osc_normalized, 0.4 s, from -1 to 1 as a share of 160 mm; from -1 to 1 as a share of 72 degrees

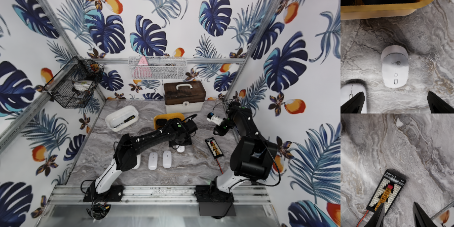R 329 -364 134, 17 18 -97, 71 -70 -1, 40. L 269 -126 87, 18 -11 -98, 5 -99 12, 91. Camera -56 -62 796, 63 0 -78, 0 -100 0

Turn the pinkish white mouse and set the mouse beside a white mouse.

[0.000, 0.000, 0.000, 0.000, 0.000, 0.000, 0.13, 0.001, -0.004, -0.012, 0.000, 0.000, 0.002, -0.97]
